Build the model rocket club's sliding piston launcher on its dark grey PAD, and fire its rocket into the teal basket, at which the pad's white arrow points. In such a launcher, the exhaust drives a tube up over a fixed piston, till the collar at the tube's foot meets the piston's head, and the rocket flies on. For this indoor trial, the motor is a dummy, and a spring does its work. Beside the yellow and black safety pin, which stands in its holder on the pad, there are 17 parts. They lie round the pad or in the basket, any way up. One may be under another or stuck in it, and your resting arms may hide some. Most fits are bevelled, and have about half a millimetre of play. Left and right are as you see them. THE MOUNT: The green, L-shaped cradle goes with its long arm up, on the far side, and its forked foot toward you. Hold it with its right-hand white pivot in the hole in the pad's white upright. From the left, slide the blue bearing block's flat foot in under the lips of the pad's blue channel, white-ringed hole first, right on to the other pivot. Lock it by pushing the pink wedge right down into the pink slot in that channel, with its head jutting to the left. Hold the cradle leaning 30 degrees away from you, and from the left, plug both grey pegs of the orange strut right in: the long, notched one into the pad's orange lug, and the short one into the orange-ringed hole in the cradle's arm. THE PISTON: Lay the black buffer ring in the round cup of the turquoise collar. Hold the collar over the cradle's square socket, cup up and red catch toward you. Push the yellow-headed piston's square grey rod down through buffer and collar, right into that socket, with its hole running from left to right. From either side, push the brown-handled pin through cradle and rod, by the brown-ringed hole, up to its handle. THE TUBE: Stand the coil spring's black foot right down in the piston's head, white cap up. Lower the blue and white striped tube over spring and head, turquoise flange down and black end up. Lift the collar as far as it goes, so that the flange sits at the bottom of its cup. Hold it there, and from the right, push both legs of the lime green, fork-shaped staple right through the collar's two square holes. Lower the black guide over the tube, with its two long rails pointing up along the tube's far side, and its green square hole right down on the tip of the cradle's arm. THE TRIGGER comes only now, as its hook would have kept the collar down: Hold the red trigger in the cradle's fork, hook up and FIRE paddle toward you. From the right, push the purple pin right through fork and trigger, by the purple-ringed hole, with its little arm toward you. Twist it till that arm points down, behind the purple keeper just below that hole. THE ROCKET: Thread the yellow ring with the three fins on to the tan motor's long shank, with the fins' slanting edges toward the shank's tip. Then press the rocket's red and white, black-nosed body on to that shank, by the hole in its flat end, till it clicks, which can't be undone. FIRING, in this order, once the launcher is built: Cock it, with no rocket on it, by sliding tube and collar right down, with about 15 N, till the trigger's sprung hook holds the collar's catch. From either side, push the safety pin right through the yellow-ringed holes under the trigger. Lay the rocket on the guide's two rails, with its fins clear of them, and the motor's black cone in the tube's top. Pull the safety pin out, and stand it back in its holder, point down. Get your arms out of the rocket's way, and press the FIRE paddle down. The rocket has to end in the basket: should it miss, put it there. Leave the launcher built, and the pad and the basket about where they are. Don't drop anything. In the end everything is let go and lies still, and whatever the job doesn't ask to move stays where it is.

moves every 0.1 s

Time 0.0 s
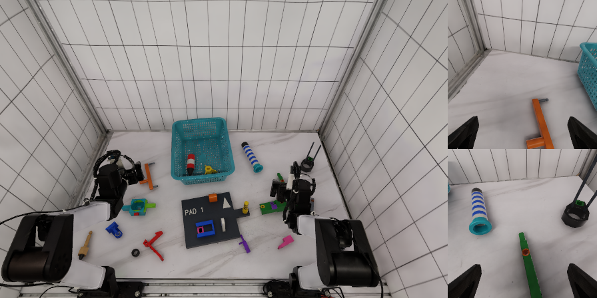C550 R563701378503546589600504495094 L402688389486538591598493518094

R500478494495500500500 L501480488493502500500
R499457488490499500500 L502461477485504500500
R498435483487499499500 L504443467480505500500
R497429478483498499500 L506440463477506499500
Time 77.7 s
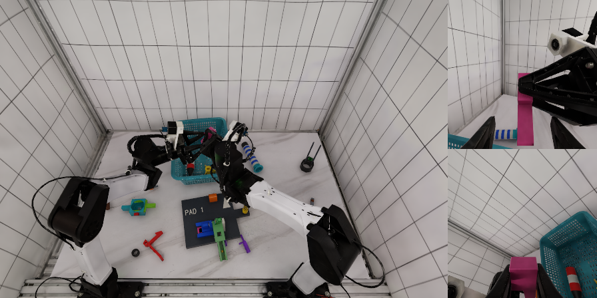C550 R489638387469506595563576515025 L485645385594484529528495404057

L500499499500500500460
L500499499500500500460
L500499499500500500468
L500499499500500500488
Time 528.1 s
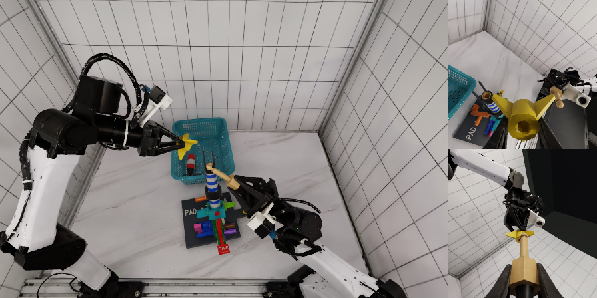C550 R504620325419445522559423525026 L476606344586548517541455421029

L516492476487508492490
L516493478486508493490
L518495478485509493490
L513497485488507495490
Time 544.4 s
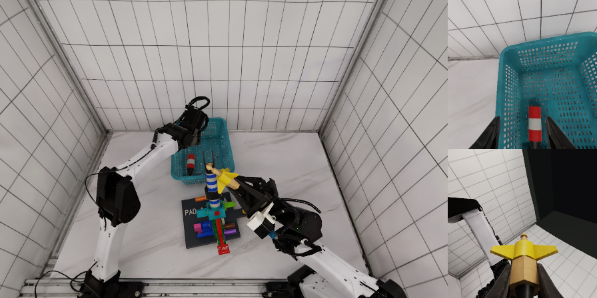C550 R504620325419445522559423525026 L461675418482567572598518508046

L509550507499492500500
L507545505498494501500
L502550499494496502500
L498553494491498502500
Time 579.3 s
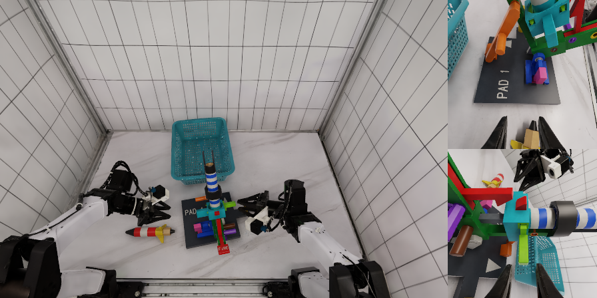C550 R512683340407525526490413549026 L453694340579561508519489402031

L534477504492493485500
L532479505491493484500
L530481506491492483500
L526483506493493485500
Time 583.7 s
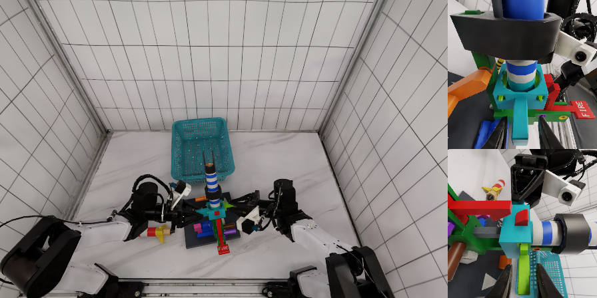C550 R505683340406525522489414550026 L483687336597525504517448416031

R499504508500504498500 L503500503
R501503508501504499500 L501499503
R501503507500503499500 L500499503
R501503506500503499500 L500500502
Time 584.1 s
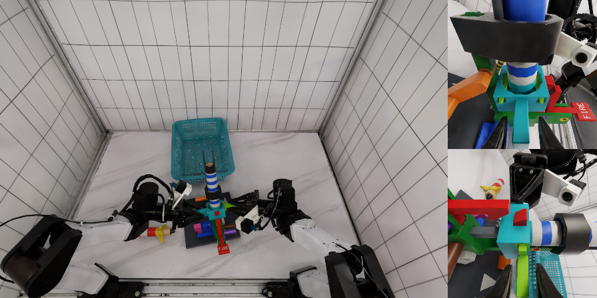C550 R505683341406525522489414549026 L484687336597525504517448416031

R501504506500503498500 L500500502
R501503505500503499500
R501502504
R501501502
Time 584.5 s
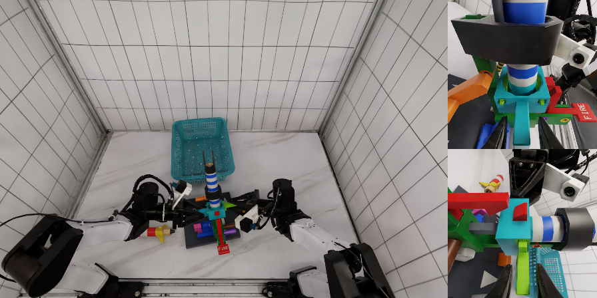C550 R505684342407526525489414550026 L484687336597524505517449416031

hold
hold
R500500499500500500474 L500501500500500500476
R500500499500500500474 L500501499500501500476
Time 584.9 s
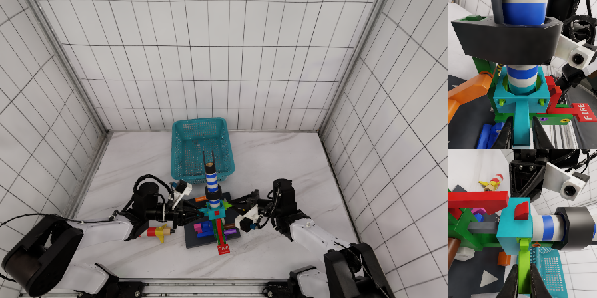C550 R505684342407526525489414550011 L484687337597524505517449416016

R500500499500500500489 L500501499500501500488
R500499500500500500489 L500499499500501500494
R500499500500500500489 L500499498500501500494
L500499498500501500494
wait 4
R500507496497500499490 L499507494497501502490
R500514492493499498490 L499515490494502503490
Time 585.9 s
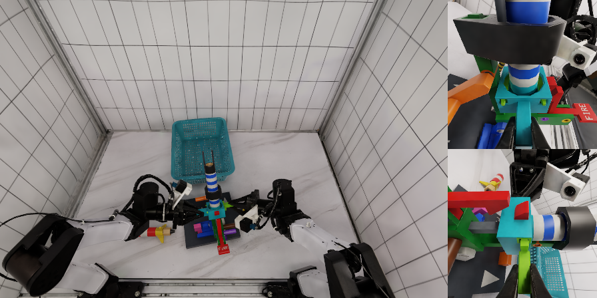C550 R505685342407526525489414550012 L484687337597524505517449416014

R501520489492499498490 L498521487493502504490
R502526485491499498490 L498527483491502505490
R502530483490499497490 L498531481491502505490
R503533481489499497490 L498536479490502505490
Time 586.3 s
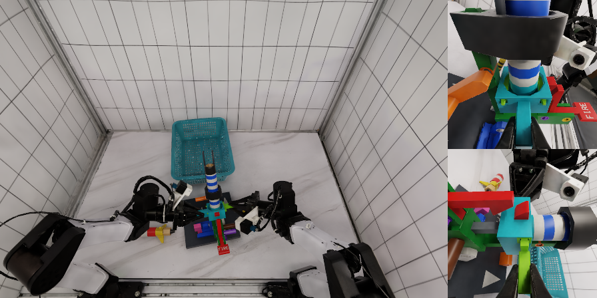C550 R505686341407525526490413549012 L484688336597524505517449416014

R503537479488499496490 L497539476489502506490
R503539477487498496490 L496541474487502507490
R503540477486498495490 L495541473487502508490
R503540477485498495490 L495542473486502508490
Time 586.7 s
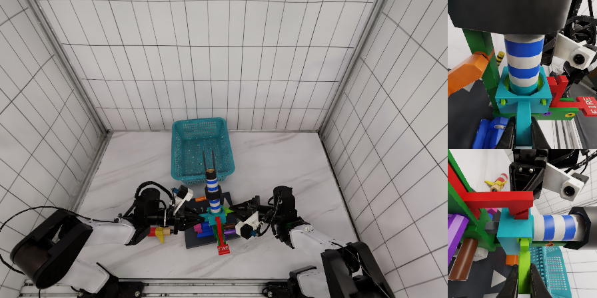C550 R506689339407525526490414549012 L484692334597524505517449416014

R503537478485498495490 L495539474486502508490
R503537478484498495490 L494539474485503508490
R503537477484498495490 L494539474485503509490
R503539476483498495490 L493541472484503509490
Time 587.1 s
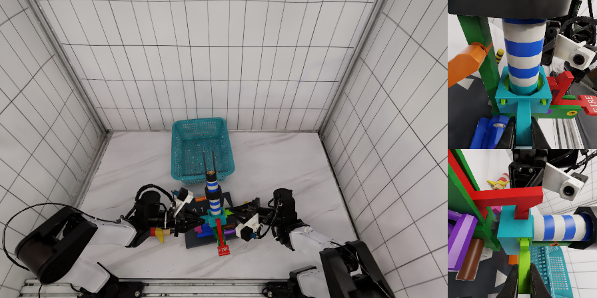C550 R506691338407525526490413549012 L485694333597524505517449416014

R503538476483498495490 L493540473484503510490
R503538476483498495490 L493540472484503510490
R504539475482498495490 L493541472484503510490
R504541474482497494490 L492543470483504510490
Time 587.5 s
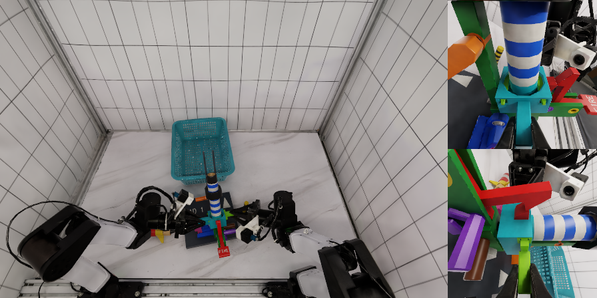C550 R506692337407525527491413549012 L485695332597524505517449415014

R504539475482497494490 L492541471483504510490
R503536476482497494490 L492538473484503510490
R503536476482497494490 L492538473484503510490
R503536476482497494490 L492538473483503510490
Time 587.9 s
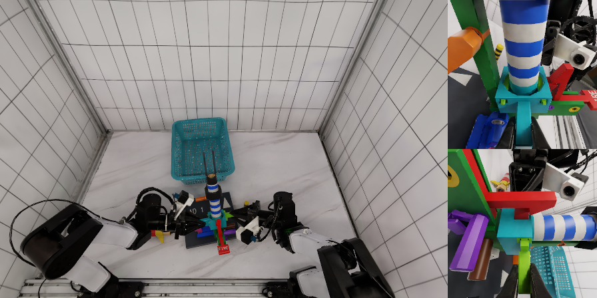C550 R506693337407525526490413549012 L485696332597524505517449415014

R503536477482498494490 L492537473483503510490
R503535477482498495490 L492537473483503510490
R503535477482498495490 L492537473484503510490
R503535477482498495490 L492537474484503510490
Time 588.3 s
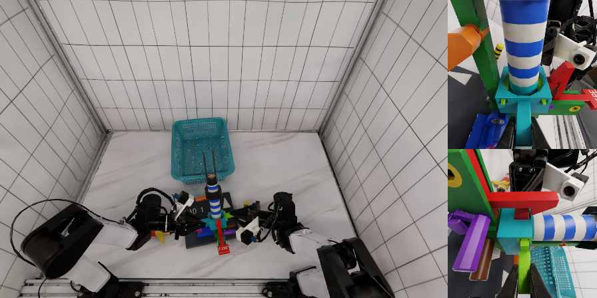C550 R506694337407525526490414549012 L485696331597524505517449416014

R503534477482497494490 L492536474484503510490
R503534478482497494490 L491536474484503510490
R502523485487498496490 L494525482488503507490
R500512492492499498490 L497514490493502505490
R499504497496500499490 L498504496496501503490
R499495502499500500490 L499496502499500501490
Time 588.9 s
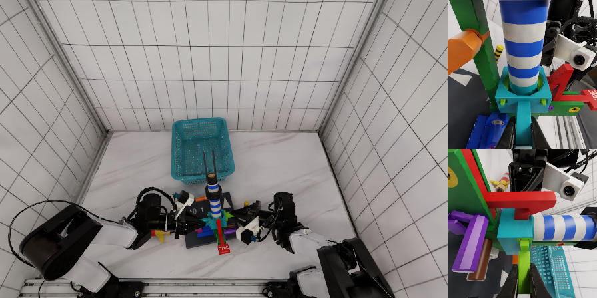C550 R506693337407525527491413549012 L485695332597524505517449415014

R499498501
hold
hold
hold
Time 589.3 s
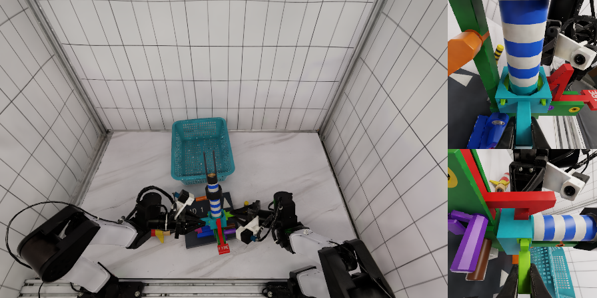C550 R506693337407525527491414549011 L485695332597525505517449415014

hold
hold
hold
hold
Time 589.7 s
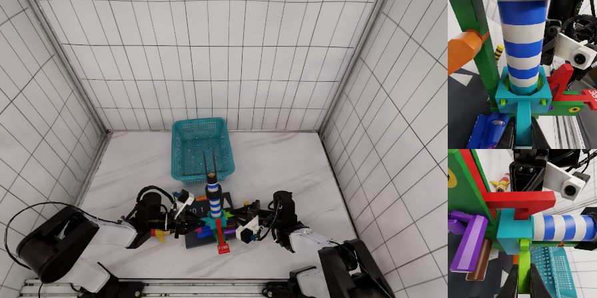C550 R506693337407526526490414551011 L485695332597525505517449416014

hold
hold
hold
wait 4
R499500500500500500515 L500500499500500500516
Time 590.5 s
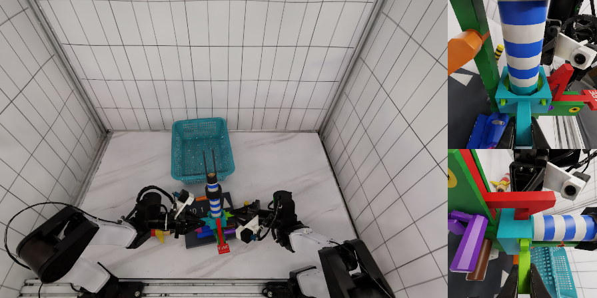C550 R506693337407526526490414551012 L485695332597525504517449416014

R499500500500500500515 L500500499500500500516
R513496497500500500512 L486496499500500500513
R529493495 L472491500
R532492497497503499500 L460489502502498501509
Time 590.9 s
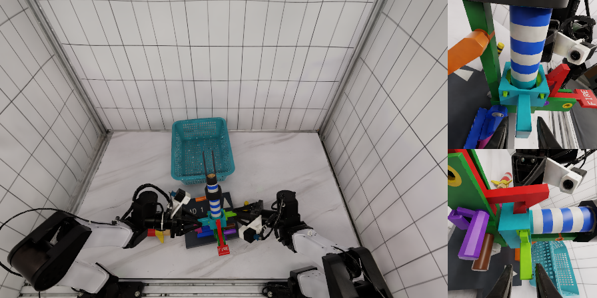C550 R510691337408527528491415553025 L480693332597525504518446418030

R527495497493503498500 L455493502500497503509
R515502495491501498500 L467501498498499504505
R511508498486504498505 L474507502491496505505
R510508503483508498505 L478508508486492506505
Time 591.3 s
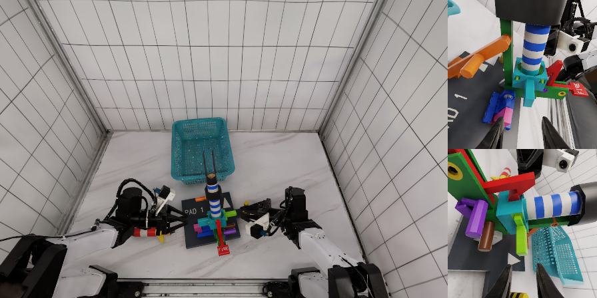C550 R515691337409531529492420560026 L470691333596527508522444420038

R511506509481511498505 L478504517484487506507
R514507513479514497500 L479500522485485506505
R516509514478516496500 L479501522483483507506
R516512512476517496500 L478504523482481508500
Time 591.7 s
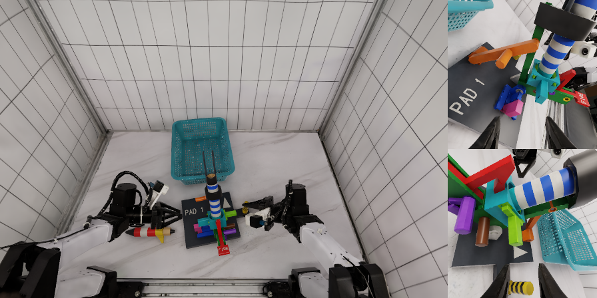C550 R517691341414539532498435576031 L463692338593534515536431438047

R516513511476518495505 L476505522481480508506
R517513510476518495505 L476505521481479508500
R517512510476519495505 L475505520481479508506
R517511509476519495500 L474505518481479508500
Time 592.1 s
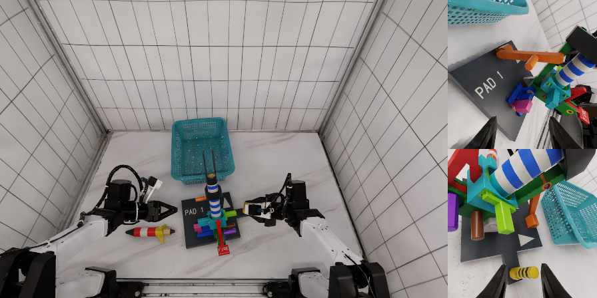C550 R520692343420549534507451587036 L457693343588542522548423458054

R516511508476519494500 L473504517481478508500
R516510507477519494500 L472505514481478508500
R514510506477519493500 L472505511481478508500
R513509505477519493500 L472505510481478508500
